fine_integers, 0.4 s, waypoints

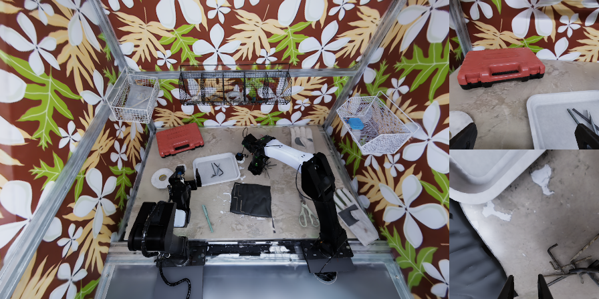R 366 -56 59, 5 0 -100, 85 -52 4, 20. L 345 290 125, 98 1 -18, 2 -100 3, 94. Camera -118 114 892, 61 -1 -79, -5 -100 -2
36566,-5573,5941,27163,15277,751,2015,34482,28953,12506,24043,522,20074,9360

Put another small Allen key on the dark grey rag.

39349,-8657,7399,21485,22326,1318,2124,34490,28949,12526,24039,511,20084,9360
